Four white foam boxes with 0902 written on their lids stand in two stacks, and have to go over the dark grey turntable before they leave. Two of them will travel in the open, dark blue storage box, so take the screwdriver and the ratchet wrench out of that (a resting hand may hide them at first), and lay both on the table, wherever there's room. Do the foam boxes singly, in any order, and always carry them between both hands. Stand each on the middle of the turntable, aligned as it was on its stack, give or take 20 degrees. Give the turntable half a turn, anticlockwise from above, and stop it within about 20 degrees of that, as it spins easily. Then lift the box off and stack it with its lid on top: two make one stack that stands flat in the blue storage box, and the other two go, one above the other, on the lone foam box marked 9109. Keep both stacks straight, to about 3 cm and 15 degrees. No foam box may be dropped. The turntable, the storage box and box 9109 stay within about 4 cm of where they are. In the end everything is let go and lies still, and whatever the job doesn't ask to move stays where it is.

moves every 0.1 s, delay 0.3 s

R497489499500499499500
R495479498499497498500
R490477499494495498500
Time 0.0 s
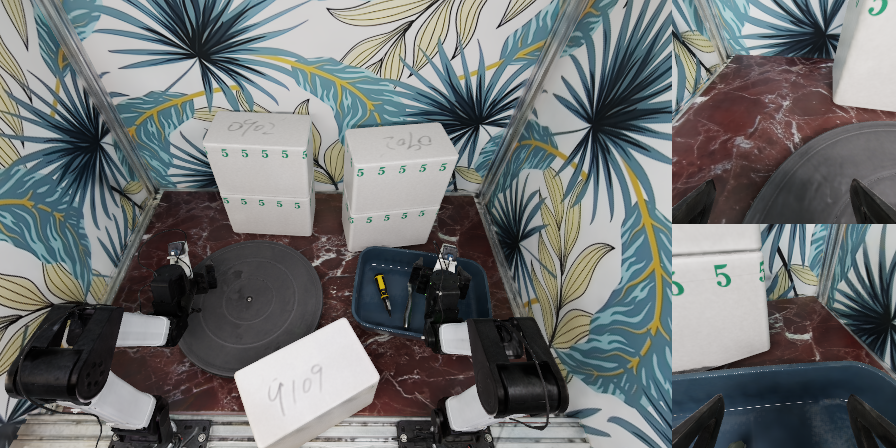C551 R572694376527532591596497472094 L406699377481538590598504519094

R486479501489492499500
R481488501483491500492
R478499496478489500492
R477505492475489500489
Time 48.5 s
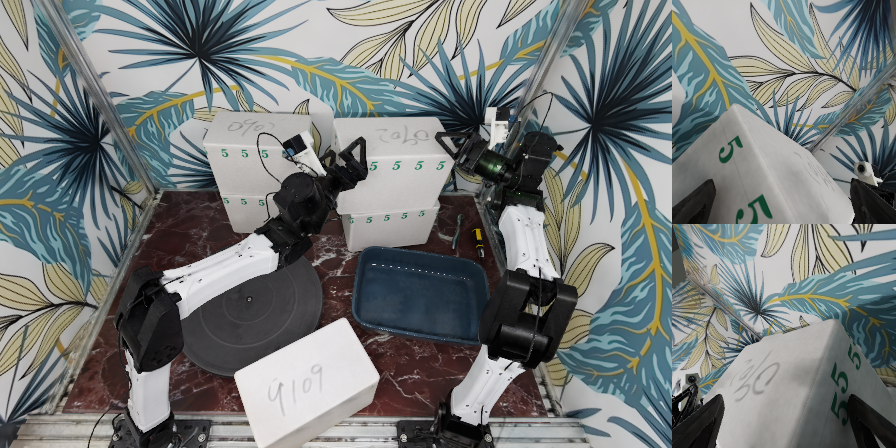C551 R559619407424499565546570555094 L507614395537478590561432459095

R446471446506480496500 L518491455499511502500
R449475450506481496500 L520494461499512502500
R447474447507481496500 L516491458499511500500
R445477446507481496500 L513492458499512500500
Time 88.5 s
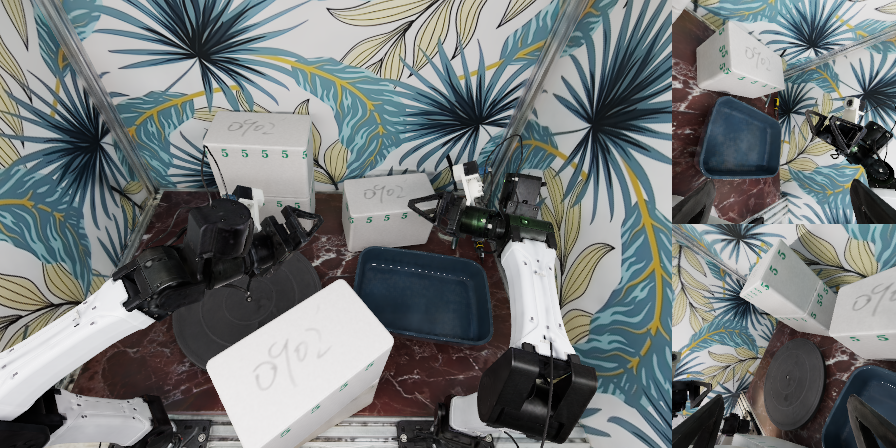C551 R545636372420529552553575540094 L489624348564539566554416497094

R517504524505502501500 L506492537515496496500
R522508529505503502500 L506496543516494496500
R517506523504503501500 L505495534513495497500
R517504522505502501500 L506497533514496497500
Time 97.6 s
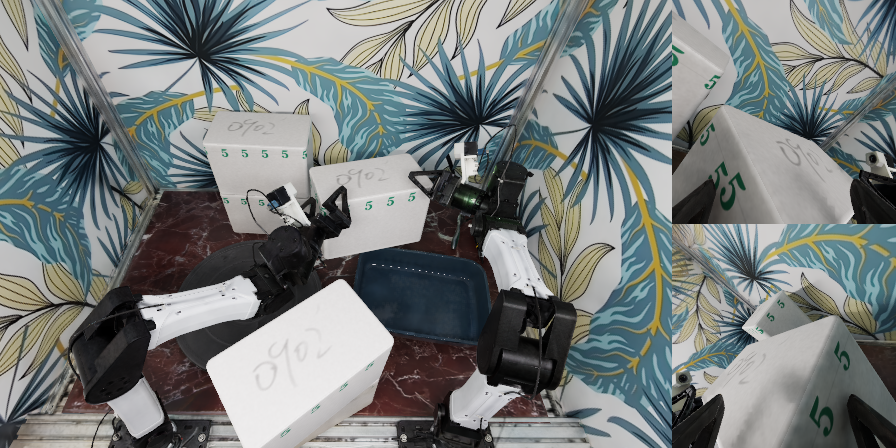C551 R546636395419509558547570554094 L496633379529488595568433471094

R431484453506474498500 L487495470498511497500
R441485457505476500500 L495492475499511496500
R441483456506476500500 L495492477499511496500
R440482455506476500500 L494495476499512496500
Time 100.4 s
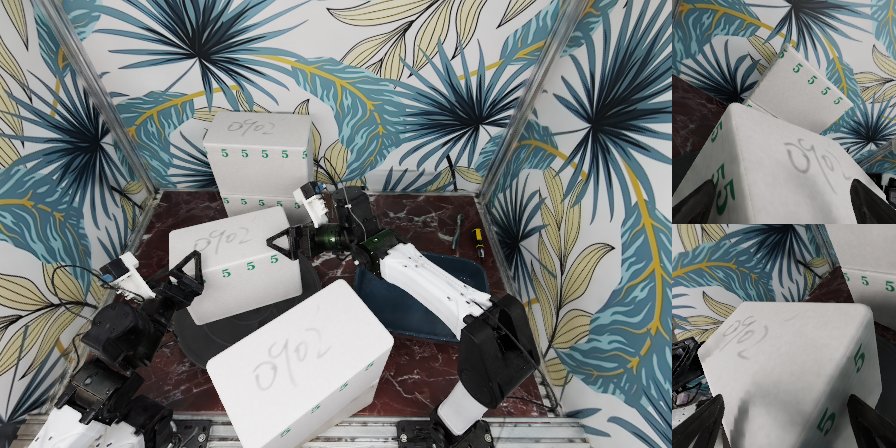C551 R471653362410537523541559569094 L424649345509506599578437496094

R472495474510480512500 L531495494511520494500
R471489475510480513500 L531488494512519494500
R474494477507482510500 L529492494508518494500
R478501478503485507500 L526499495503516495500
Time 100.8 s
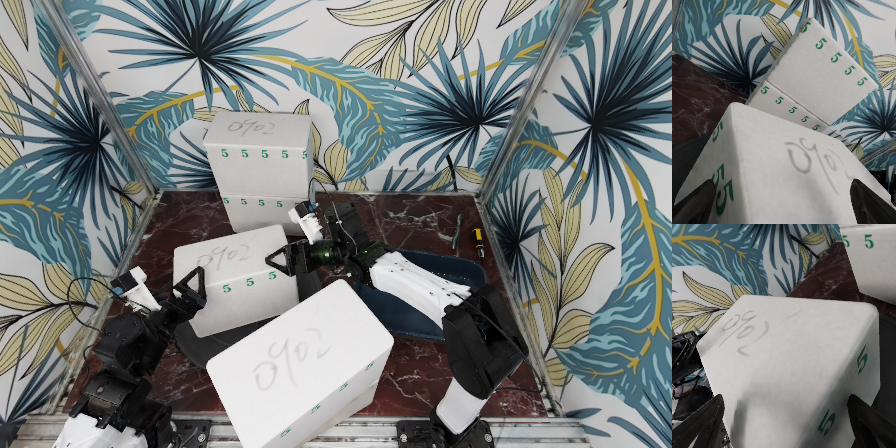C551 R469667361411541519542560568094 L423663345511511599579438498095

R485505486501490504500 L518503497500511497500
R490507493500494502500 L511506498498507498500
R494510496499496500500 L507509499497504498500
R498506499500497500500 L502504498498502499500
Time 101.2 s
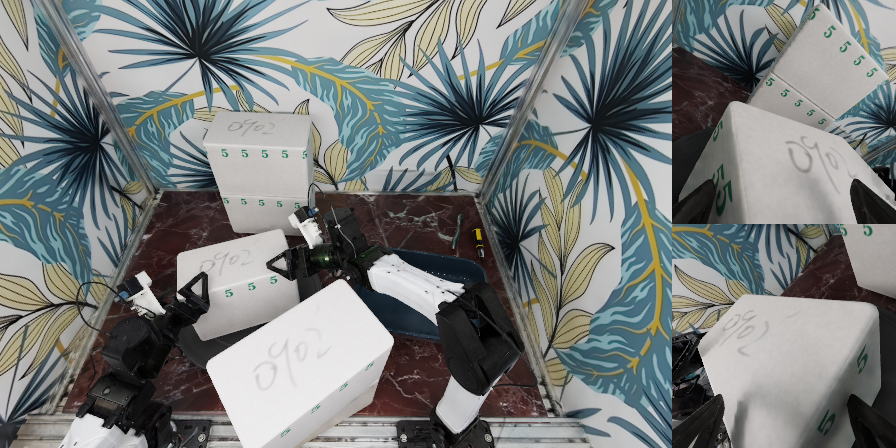C551 R469671361411542519543559568094 L423667345511513599579439499095

R502504502500498500500 L498501498499501499500
R505503504500499500500 L495500497499499500500
R507501505500500500500 L494497497
R508500504 L492498498499497501500
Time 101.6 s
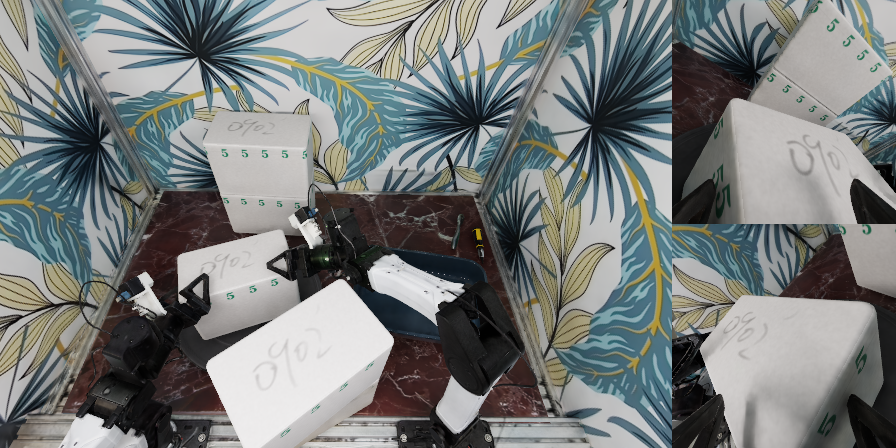C551 R470671361412543519543559568094 L423669345512515598579439500095

R507499504500500499500 L491499499499497501500
R508496502 L490498497499497501500
R509494502501499500500 L487496496500496501500
R507494502 L490497496500497501500
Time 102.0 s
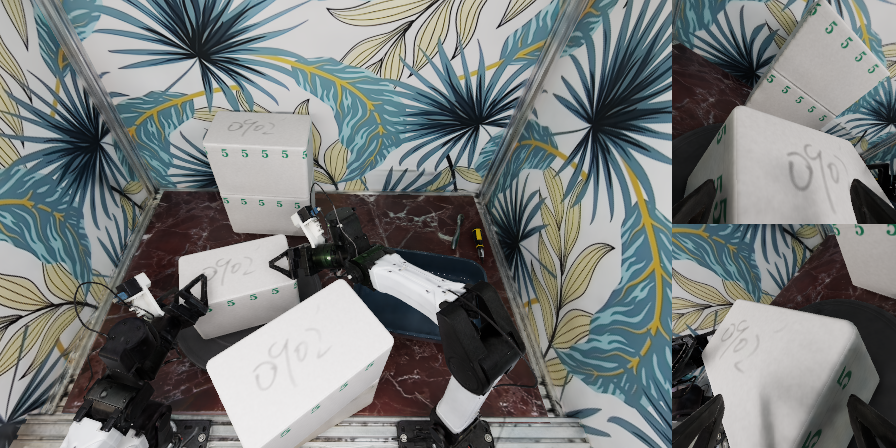C551 R471671362412543520545560567094 L423668344512514598579439499095

R504495502502498501500 L494499498
R500498500502497501500 L497503499
R499499499501497501500 L496503499
R499499499501497501500 L496503499
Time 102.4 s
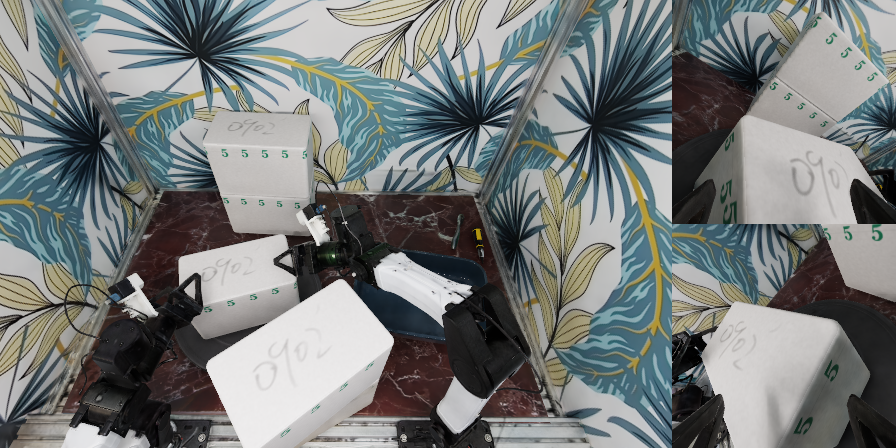C551 R474670363413544521546560566094 L420666343510513599580439500095

R499499499501497501500 L496502499
L497501499
L498500500
hold
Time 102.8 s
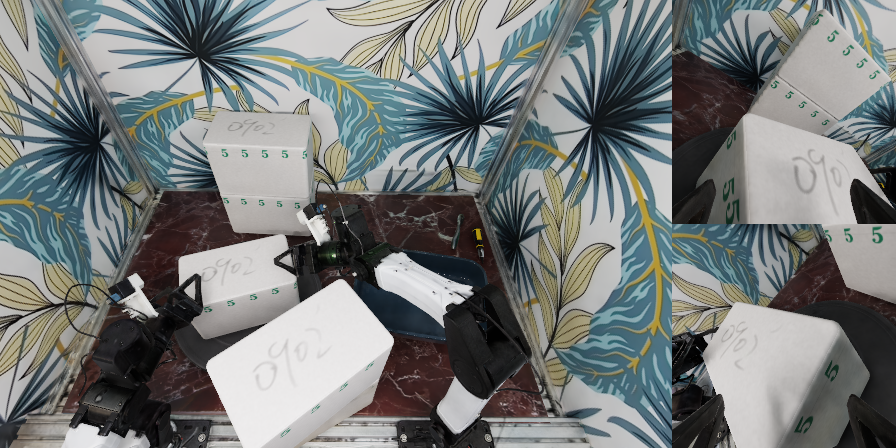C551 R474670363412544521545559566094 L420666343510514599580440501094

hold
R499501502
R500502502
R500503501
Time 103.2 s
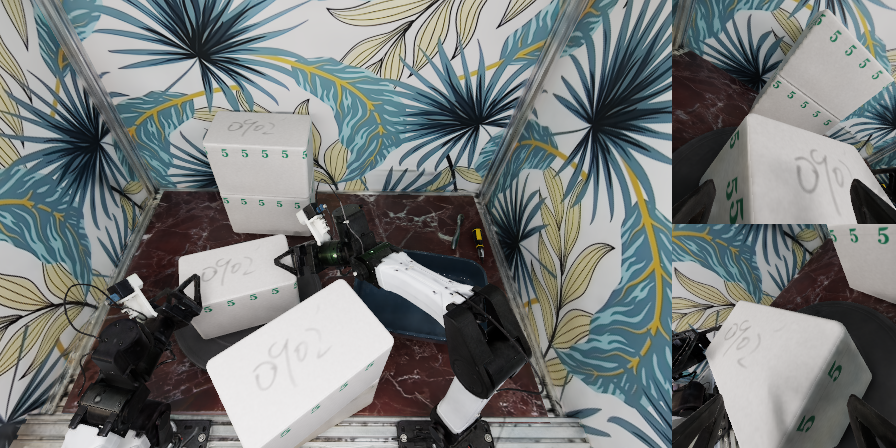C551 R474669362412543520544559568094 L419666343509514599580440502094

R500503501
R500504501
R499503501
R501503501 L497492498499501502500
R502503502 L495485496499502505500
R503502503 L496476503496507510500
R504502502 L501475511493513515500
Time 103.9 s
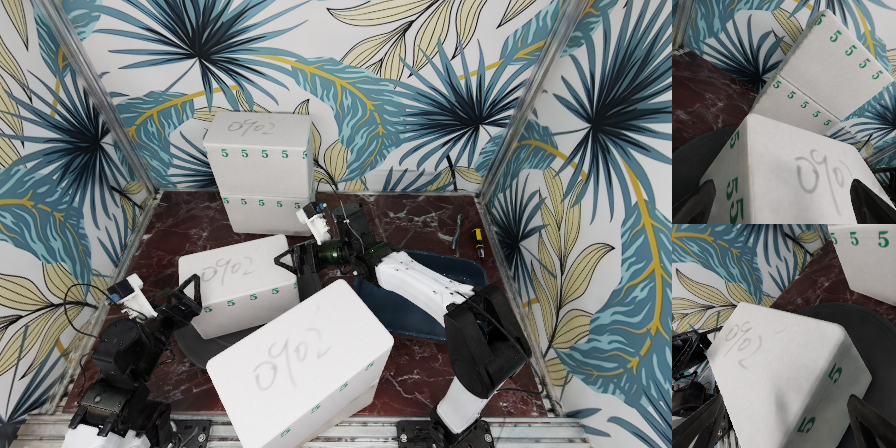C551 R474669363412542520543559568094 L419666343509514599580440502094

R503502502 L505482524489518517489
R503502502 L510489531488522517489
R503502501 L515496535488525516478
R503502501 L517498536490526514484
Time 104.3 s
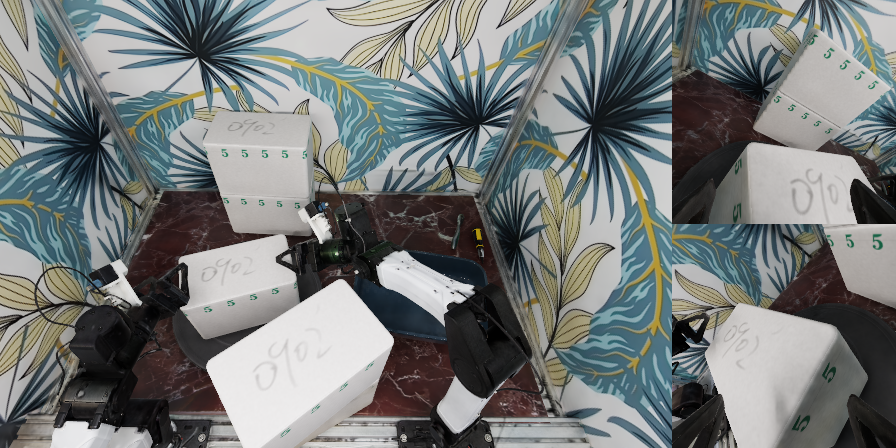C551 R475669364412542520544559568094 L415655345508517598585448502092

R503503501 L517501537492526513476
R503502501 L515504537493525512483
R503503501 L513506525495520508491
R503503500 L514507524496520507483
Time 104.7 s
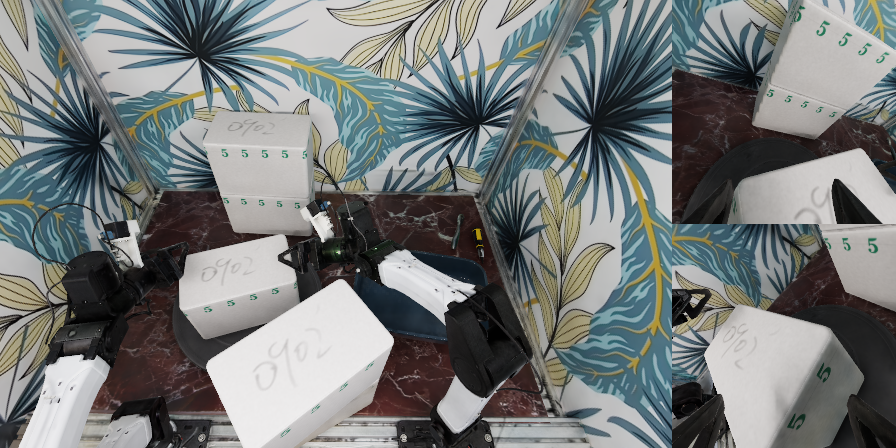C551 R476668364412542521544559568094 L416653359523533592592461491065

R503503500499500499500 L514509526496521507484
R502503500 L512509524496518506492
R502503500 L513516525495519505483
R503503500 L515519525495520505483
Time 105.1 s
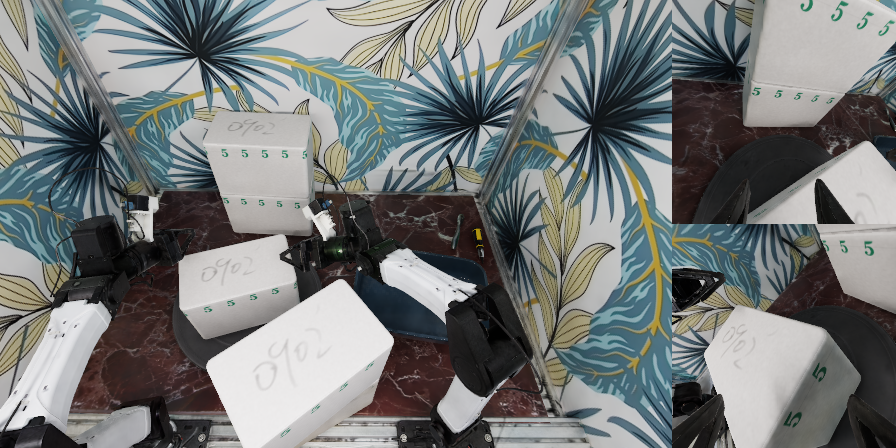C551 R477668365412542521544559568094 L418654371537542583592468475041

R503502500 L514517523496519504491
R503502500 L516524522495520504486
R503502500 L519528520495521504486
R502502500499500500500 L518526518495519503495
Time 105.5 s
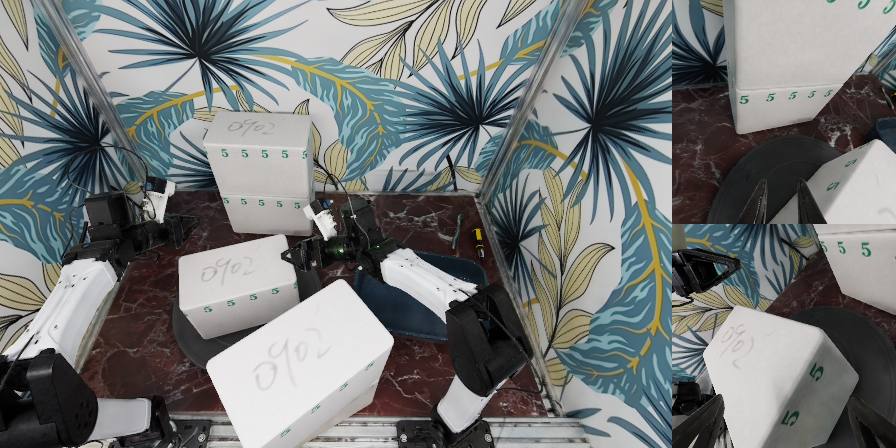C551 R477668366412542521544558568094 L420657382547548574588473461021

R502501500 L519534514495519503496
R502501500 L523539509494520503500
R503501500 L524539508495520502500
R503501501 L525543504494520502500
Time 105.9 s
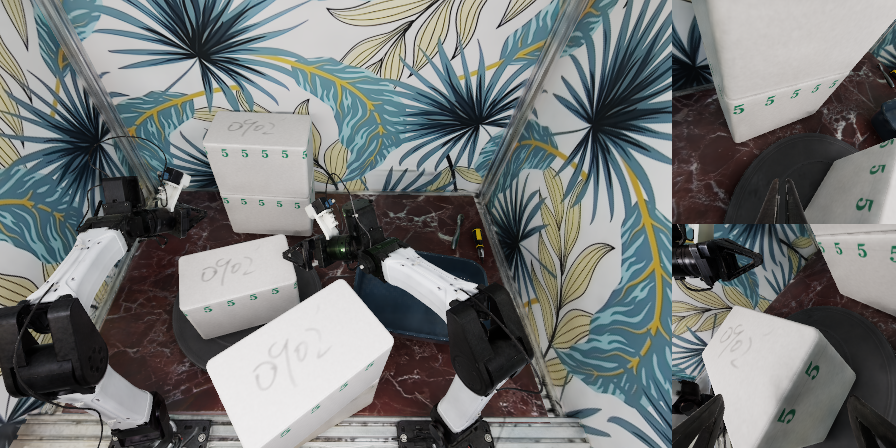C551 R478668366412542521544558568094 L421664391555553564583476449002

R503502500 L525545499494519502500
R502501500 L527546497494519502500
R501502499499500500500 L523535495495515500500
R501502499 L522536493494513501500
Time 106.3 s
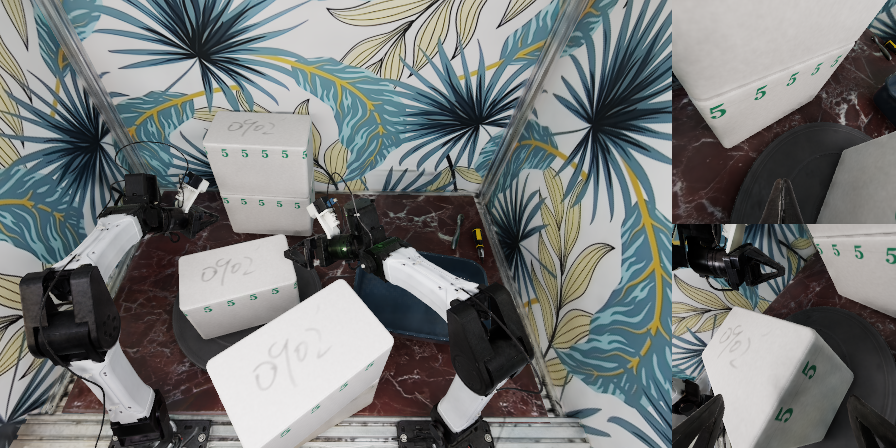C551 R479668367412542522544559568094 L426675396562558553574477437000

R502502500 L523537492493512501500
R503502500 L525543493493513502500
R502502500 L522539492492511502500
R502502500 L521540491493510502500
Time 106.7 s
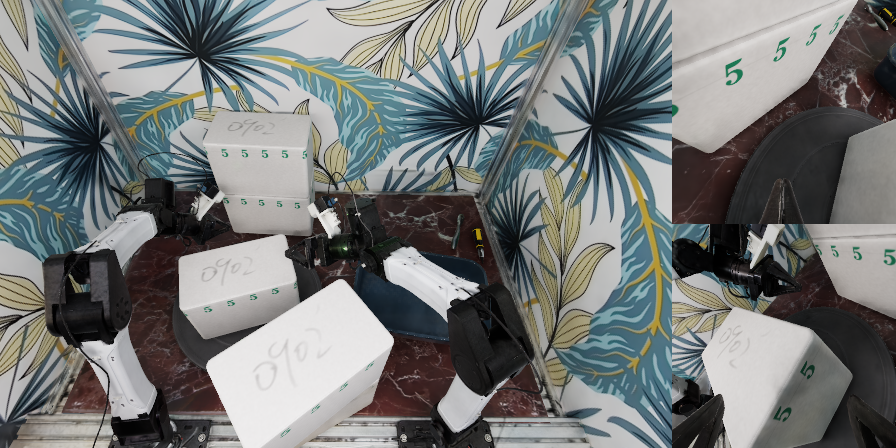C551 R479668367412542522544559568094 L430686397566562542566478429000

R501502499 L520535493494509502500
R501502499499501499500 L520534494495508502500
R501501499 L519532494495507501500
L515527494495506501500
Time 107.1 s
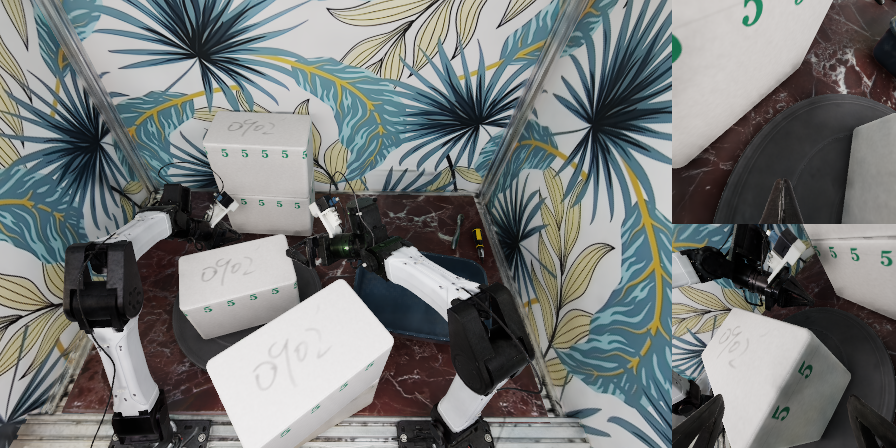C551 R480668367412541522544559568094 L435696397568565533559477423000

R501501500 L511524495495504500500
L508521495496503500500
L508521492495502500500
R501500501 L508521492495502500500
